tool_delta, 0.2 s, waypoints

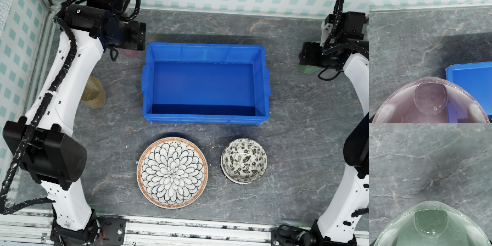R 427 785 463, 6 88 47, 99 0 -13, 79. L -147 649 441, 7 87 48, 99 -1 -13, 79. Camera 846, 1 96 29, 100 -1 0

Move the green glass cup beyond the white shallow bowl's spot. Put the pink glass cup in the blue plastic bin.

R492506471500501500459 L501534491497499507460
